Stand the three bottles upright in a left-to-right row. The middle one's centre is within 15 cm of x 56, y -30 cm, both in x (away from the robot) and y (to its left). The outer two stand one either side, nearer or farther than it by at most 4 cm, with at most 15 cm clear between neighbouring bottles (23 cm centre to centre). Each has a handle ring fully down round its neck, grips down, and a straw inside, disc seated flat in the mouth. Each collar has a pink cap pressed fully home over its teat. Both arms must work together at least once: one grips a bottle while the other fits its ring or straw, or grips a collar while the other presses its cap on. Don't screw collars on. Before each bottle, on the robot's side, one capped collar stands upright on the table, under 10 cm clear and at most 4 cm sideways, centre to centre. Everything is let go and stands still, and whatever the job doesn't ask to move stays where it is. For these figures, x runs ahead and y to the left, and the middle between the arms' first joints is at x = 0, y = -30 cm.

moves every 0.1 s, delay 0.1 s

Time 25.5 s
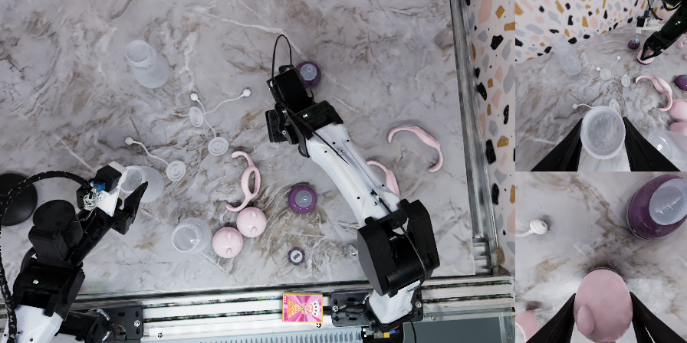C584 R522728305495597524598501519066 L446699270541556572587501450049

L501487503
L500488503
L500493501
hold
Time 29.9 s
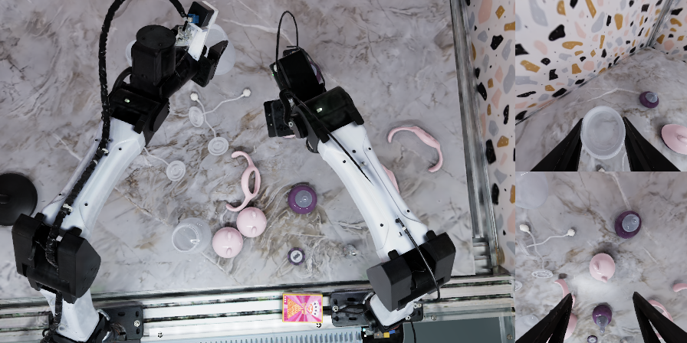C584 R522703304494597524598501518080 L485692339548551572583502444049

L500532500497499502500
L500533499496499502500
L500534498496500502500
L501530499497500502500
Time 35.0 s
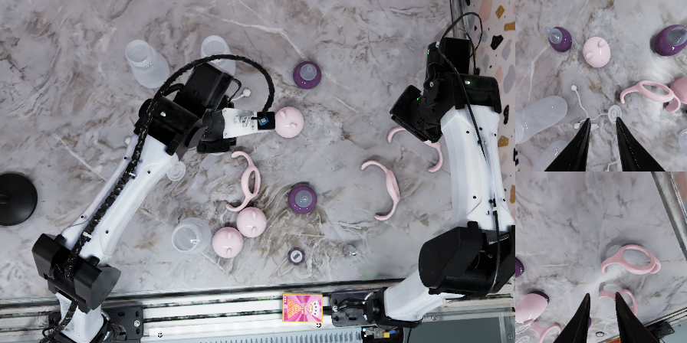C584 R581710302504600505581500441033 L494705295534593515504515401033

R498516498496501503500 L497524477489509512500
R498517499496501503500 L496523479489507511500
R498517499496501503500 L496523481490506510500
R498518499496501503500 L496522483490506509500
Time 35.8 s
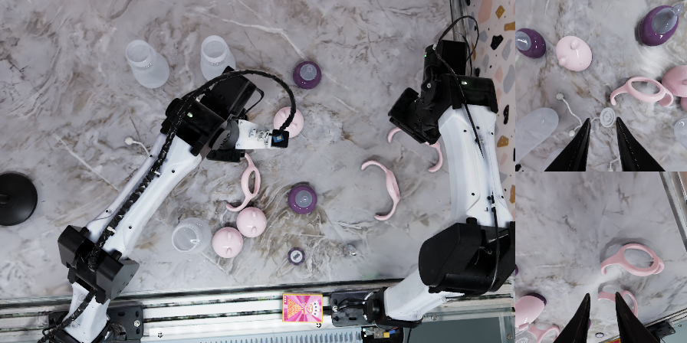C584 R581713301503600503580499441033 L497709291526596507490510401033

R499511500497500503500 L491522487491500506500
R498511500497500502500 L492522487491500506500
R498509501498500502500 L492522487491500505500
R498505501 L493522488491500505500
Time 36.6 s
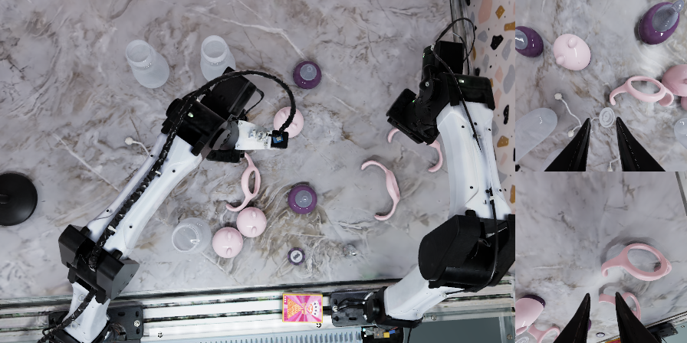C584 R581716301501600501580500440033 L497710290525597507490510401033

L493524488491500505500
L494523488492500505500
L494522488492500505500
L494519489492500504500
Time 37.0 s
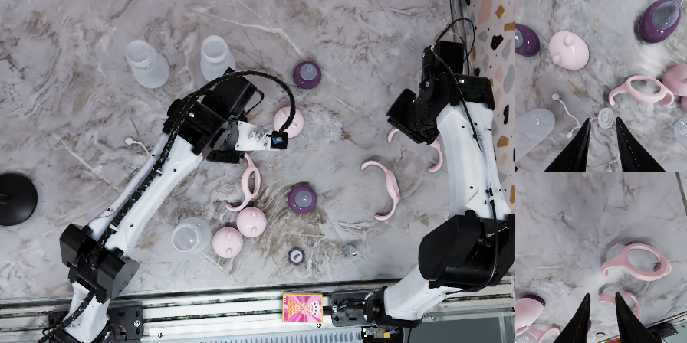C584 R581716301501600501580500440033 L496712290524597505490508401033

L496512492494500503500
L497504494497500501500
L498498496
L499496498
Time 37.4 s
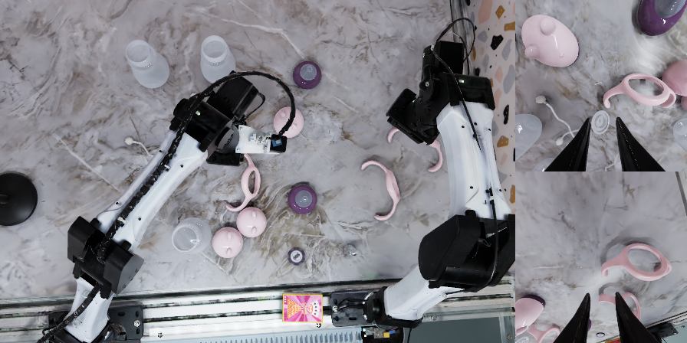C584 R581716301501600501580500440033 L495717288520598500489502401033

L501494500
L501494501
L501494501
L501494501
L501494501
L501494501
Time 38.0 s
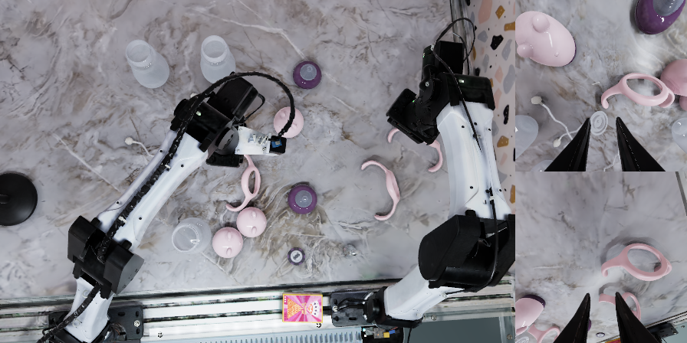C584 R581716301501600501580500440033 L495718287520598499489501401033

L500494501
L500494501
R502511504502500500500 L504505504502500498500
R504522508504501499500 L509516506503501497500
R504530506503501499500 L508525505502501498500
R503531506 L508530504
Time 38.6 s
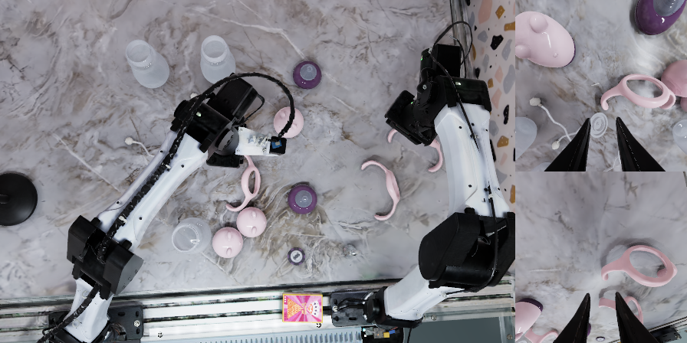C584 R581719301501600501580500440033 L495719287521598499489501401033

R502528506501500500500 L507530503
R502526505 L507530502
R501522502500500500500 L506527501500501500500
R501520498499501500500 L505525500
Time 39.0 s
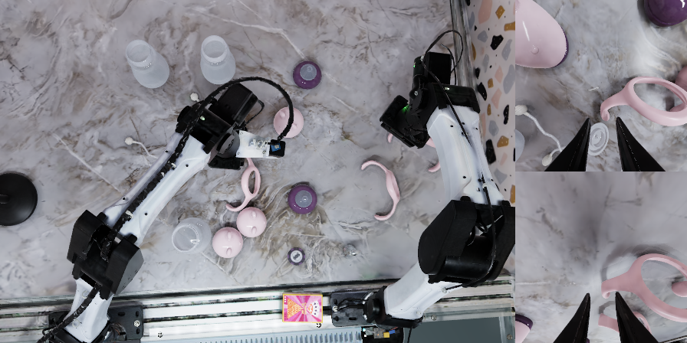C584 R581728301501600501580500440033 L496726287521598500489502401033

R501513499 L504522499
R501508501 L503521497
R501504501 L503516499
R501503501 L503514499
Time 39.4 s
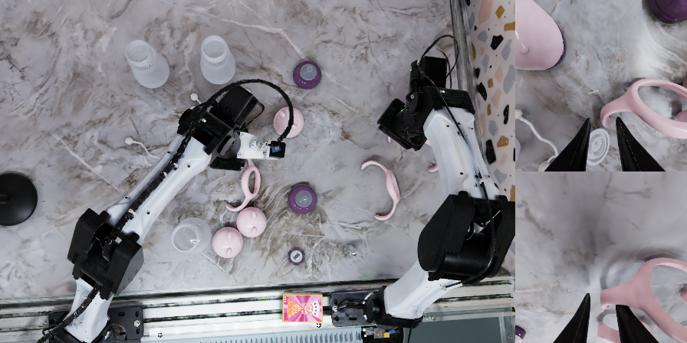C584 R581731301501600501580500440033 L496728287522598500489503401033

R501503500 L503514499
R500503500 L502514498
R500503500499500500473 L502514498498501502473
R500502500499500500473 L500514498498500502473
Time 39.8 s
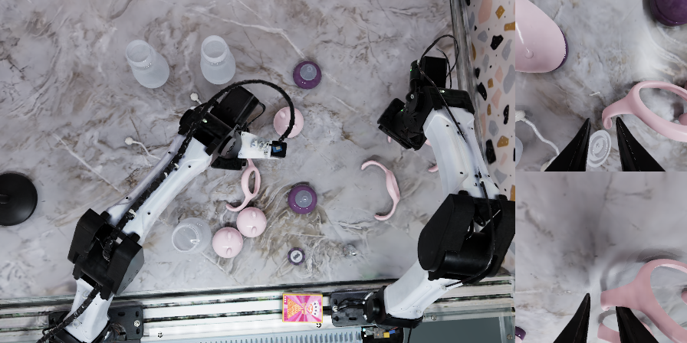C584 R581732301501600501580500440026 L497729287523597501489504401025

R500501500500500500487 L499512498498500502488
R500500500500500500495 L498509499
R500500500500500500495 L498509498498500502500
L498508498
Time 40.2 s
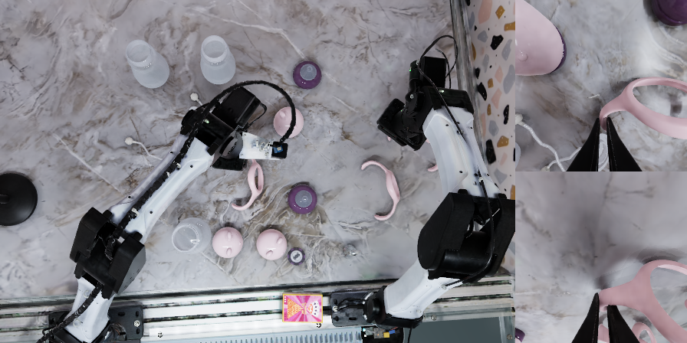C584 R581732301501600500580499440011 L497730287523597501488503401008

R500486500 L498495498
R500472499 L498481498
R500473500 L498481498
R500477501 L498482498
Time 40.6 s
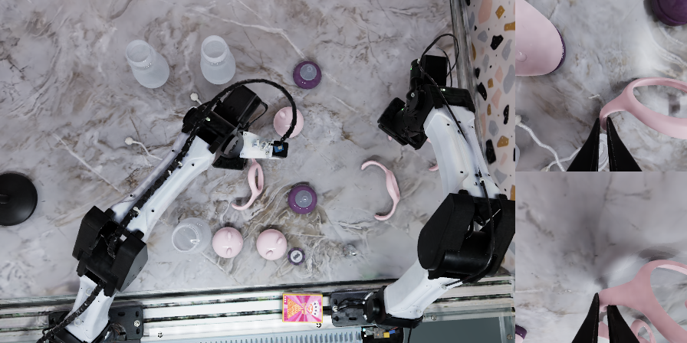C584 R581730301501600500580499440011 L497730287521598499488502401008

R500484499 L499482499
R500485499 L500482502
R500485501 L501482503
R500485502 L501482504503500498500
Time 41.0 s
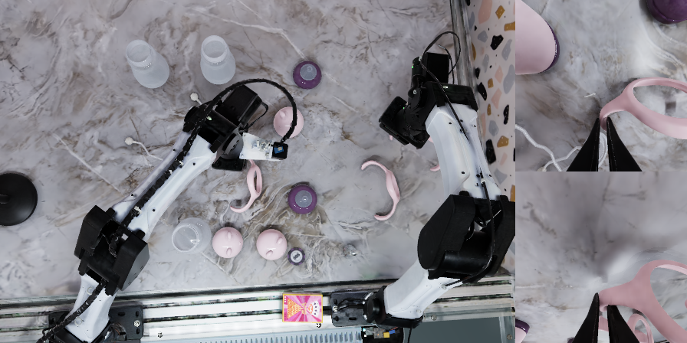C584 R581729301501600498580498440011 L497729286520598497488499401008

R501486503 L501484504503500499500
R501487503503500500490 L500486503
R501490503 L500487503
R500495501 L500490502
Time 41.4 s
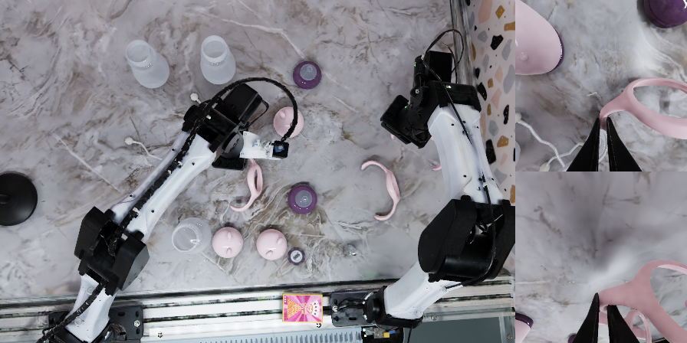C584 R581726301501600500580499440011 L497728287520598497488500401008

L500492501
R500502499 L500492502
R500502499 L500492502
R500502499 L500494501
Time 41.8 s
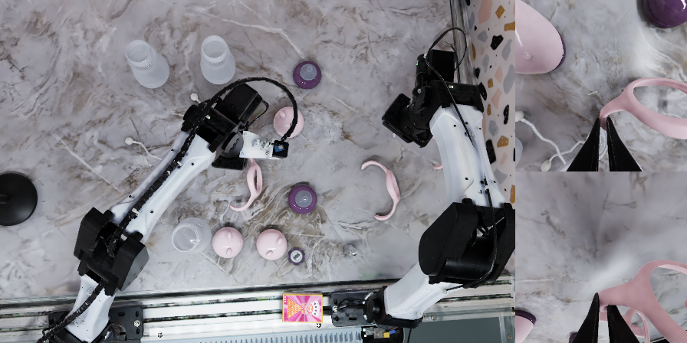C584 R581725302501600501580500440011 L497727287520598498488500401007

R500502499 L500497501
R500502499
R500502499 L500503500
R500502499 L500503500
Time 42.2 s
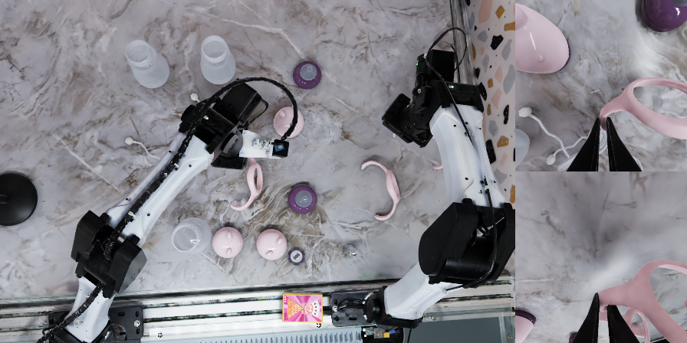C584 R582725301501600501580500439011 L497725287521598499488502401007

R500502499 L500503499
R500502499 L500503499
R500502499 L500503499
R500502499 L500503499
R500502499 L500503499
R500502499 L500503499
R499502499 L502505502500500499500
R499502499 L503507504501500498500
L503509503
L501511502
L501511500499500500500
L500510500
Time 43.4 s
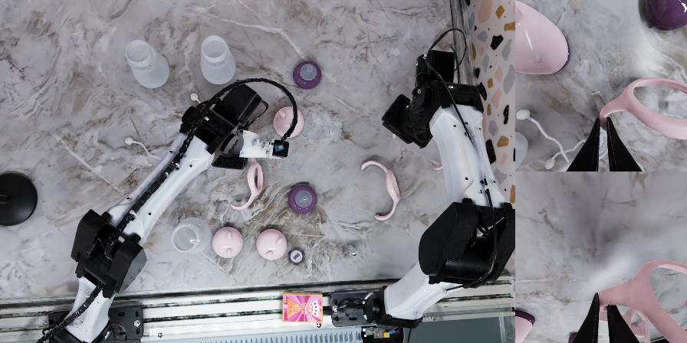C584 R582725301501600501580500439011 L497727287521598500488503401007

L500511499
L498513498498500501500
L498512498
L500508499
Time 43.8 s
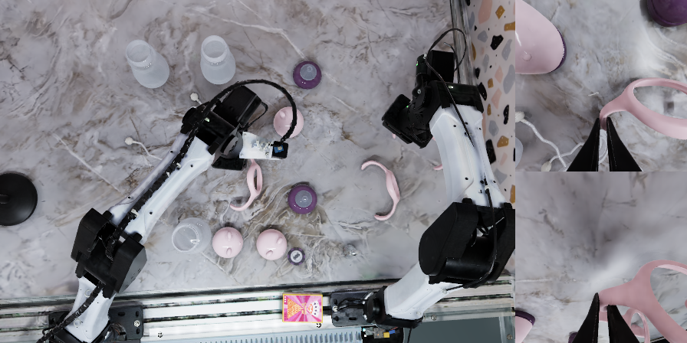C584 R582725301501600501580500439011 L497728287521598500488502401007

L500508500
L500508500
L500508500499500500525
L500508500499500500525
L499508499499500500516
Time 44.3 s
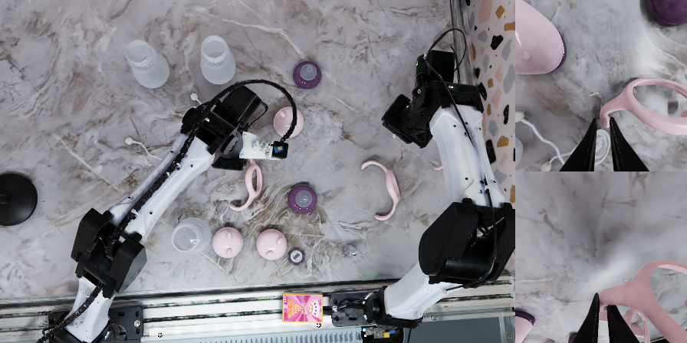C584 R582725301501600501580500439011 L497728287521598500488503401023

L499507499
L499507499
L500505499
L500504499
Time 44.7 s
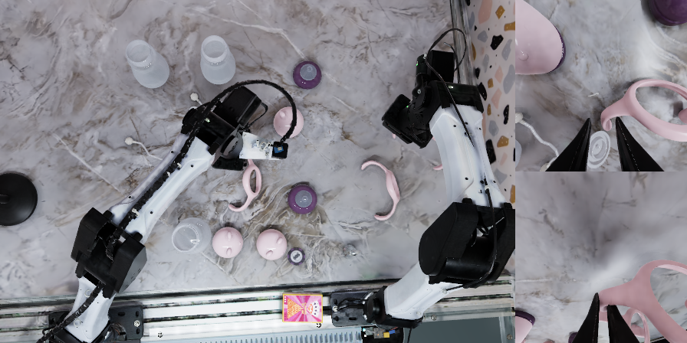C584 R582725301501600501580500439011 L497729287521598500488503401031

L499504499
L499504499
L499503499
hold
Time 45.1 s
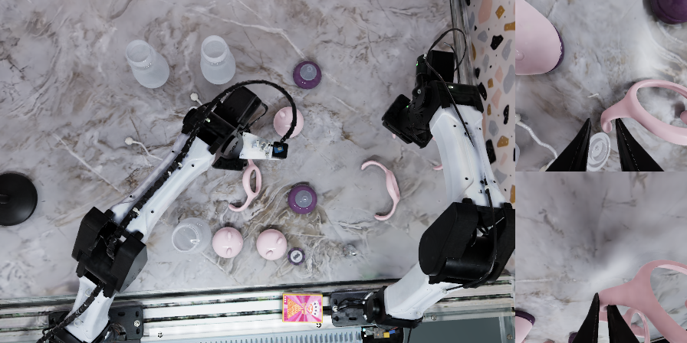C584 R581725301501600501580500439011 L497730287521598499488502401031

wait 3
L501500502500497499500
L502500505501494498500
L500506503500493499500
L498510500499493500500
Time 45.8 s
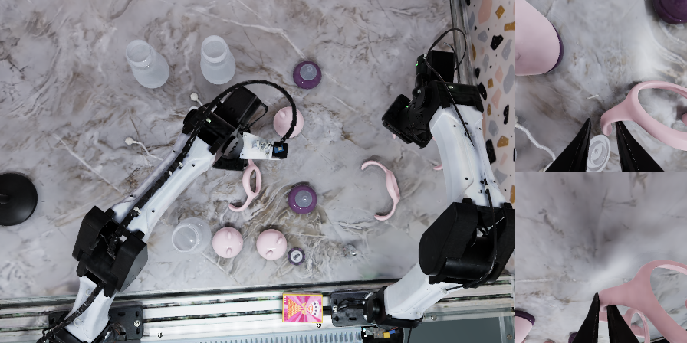C584 R581725301501600501580500439011 L497731287521598499489502401031

L498507499499495501500
L500503501500496500500
L501499503501497500500
L500499502
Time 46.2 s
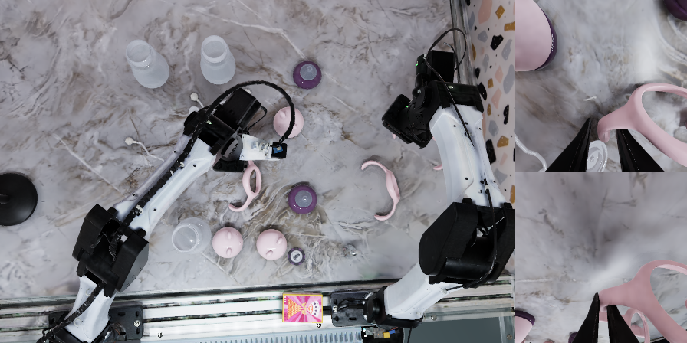C584 R582725301501600501580500439011 L497733286521598499492501400031

hold
hold
L499499502501498500474
L500498502501499500474
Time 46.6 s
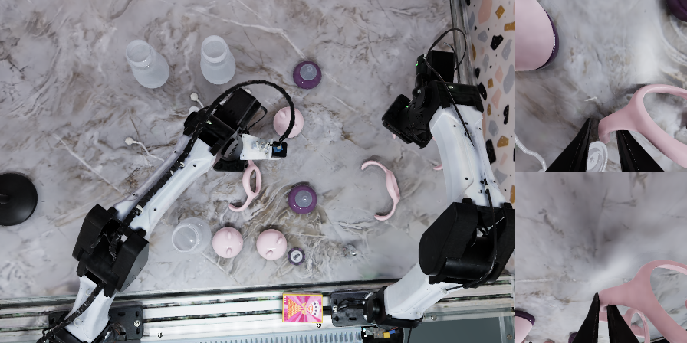C584 R582725301501600501580500439011 L497733286521598499494501400025

L500498501501499500488
L500498501501500500495
L499498501501500500495
L499498501501500500495
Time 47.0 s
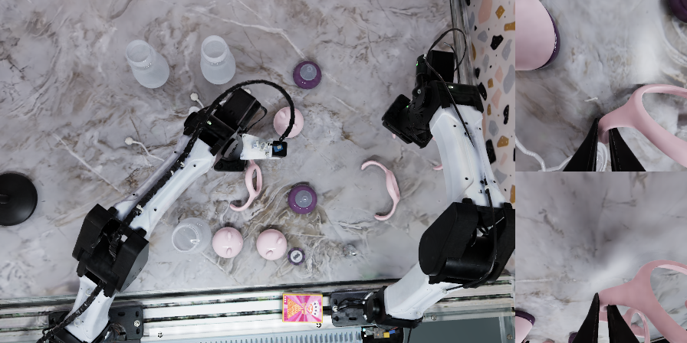C584 R581725301501600501580500439011 L497734286521598499495500400012

L499490500
L499481499500500501490
L499475500
L500470502
L501474503
L500481501
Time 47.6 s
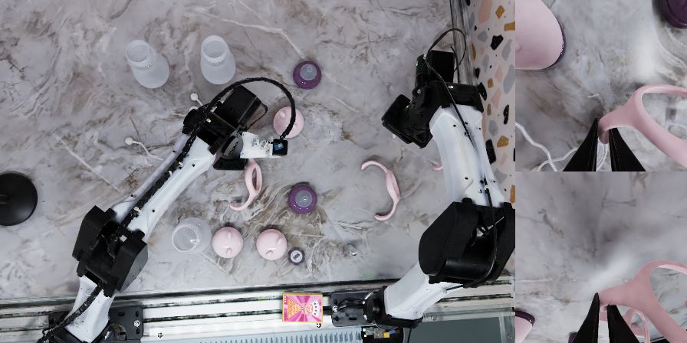C584 R581725301501600501580500439011 L497730287521598499495501400012

L499486500
L500486501
L501486502
L502486503503500498490
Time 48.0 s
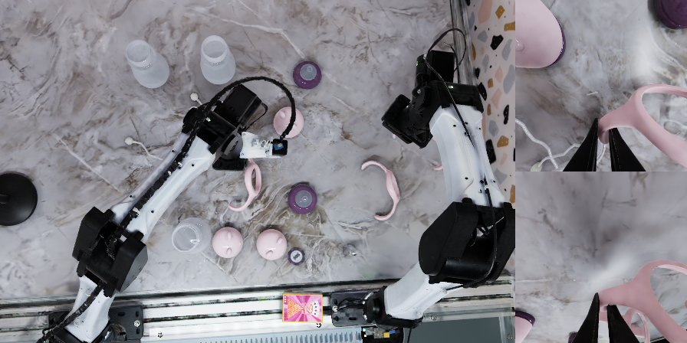C584 R581725301501600501580500439011 L496729286520598498495499400012

L501488503503500498490
L501489502
L501490502
L501493501
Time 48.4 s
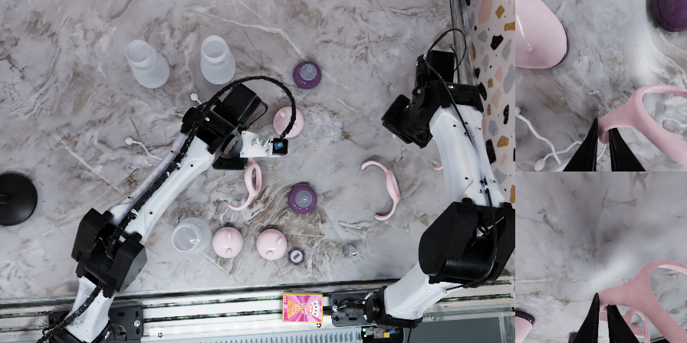C584 R581725301501600501580500439011 L497727287521598499495500400012

L501497500
L500500500
L499503499
L499504499
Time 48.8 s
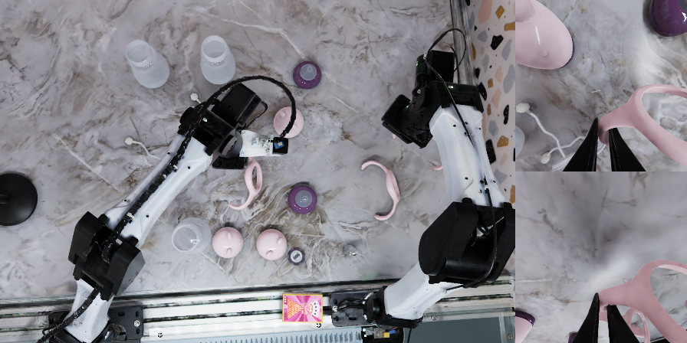C584 R581725301501600501580500439011 L497725287522598501495502400012

L499504499
L499503498
L499503499
L500502499
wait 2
